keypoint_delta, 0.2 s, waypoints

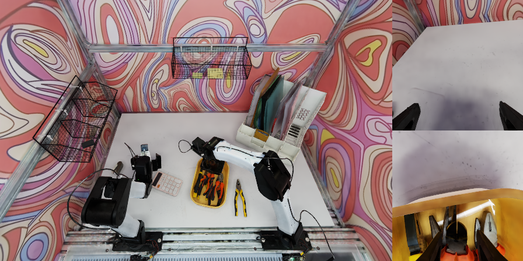R 80 839 420, 12 99 12, 92 -7 -38, 42. L -261 815 491, -21 39 89, 98 13 17, 91. Camera 885, -1 78 63, 100 1 0

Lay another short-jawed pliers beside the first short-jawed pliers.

R499510503502499499494501504 L500500500
